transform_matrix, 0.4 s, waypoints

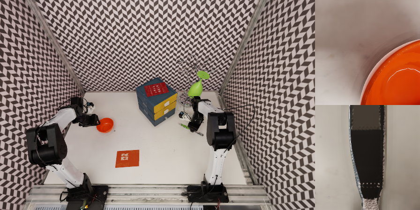R 373 -290 32, -2 0 -100, 85 -53 -2, 43. L 379 350 84, 31 -16 -94, 2 -98 18, 44. Camera -118 -63 870, 64 1 -77, 1 -100 -1
right matrix: 0.532 0.846 -0.020 0.373 0.846 -0.532 0.005 -0.290 -0.007 -0.020 -1.000 0.032; gripper: 0.043
left matrix: 0.949 0.016 0.314 0.379 0.070 -0.984 -0.163 0.350 0.307 0.177 -0.935 0.084; gripper: 0.044

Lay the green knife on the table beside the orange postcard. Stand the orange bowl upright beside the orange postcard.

right matrix: 0.525 0.851 -0.008 0.376 0.851 -0.525 0.002 -0.290 -0.003 -0.008 -1.000 0.008; gripper: 0.042
left matrix: 0.946 0.008 0.325 0.387 0.064 -0.985 -0.160 0.351 0.319 0.172 -0.932 0.056; gripper: 0.045
